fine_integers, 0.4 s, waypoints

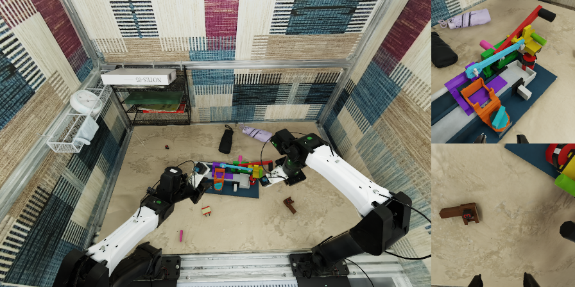R 270 -205 177, 15 -10 -98, 93 34 11, 34. L 266 103 161, 53 -71 -46, -79 -61 2, 24. Camera -109 69 863, 63 0 -78, -2 -100 -1
26974,-20456,17655,17074,24183,64,3389,26645,10260,16140,21067,-10259,12664,2350

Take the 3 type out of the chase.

25171,-22679,11627,15745,24501,-1245,3446,26666,10274,16143,21069,-10258,12673,2304
